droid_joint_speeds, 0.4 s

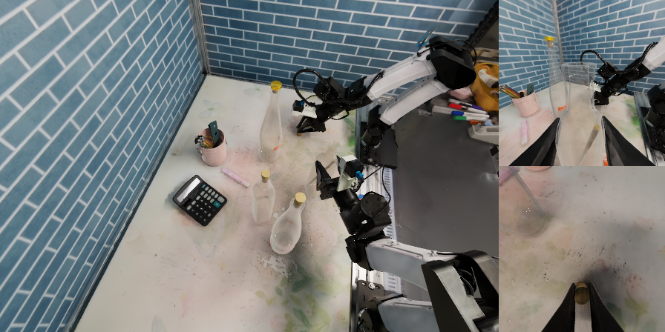R joints -4 66 17 -3 -11 -13, 267 -295 37, 62 15 -77, 22 -97 0, 19. L joints -62 83 18 68 -3 0, 186 -37 208, 50 -87 5, -87 -50 0, 55. Camera 307 383 795, 13 -52 -85, -97 -24 0

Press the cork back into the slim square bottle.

[0.15, -0.35, 0.36, -0.71, 0.05, 0.03, 1.00, 0.00, 0.23, -0.06, 0.29, 0.00, 0.00, 0.85]
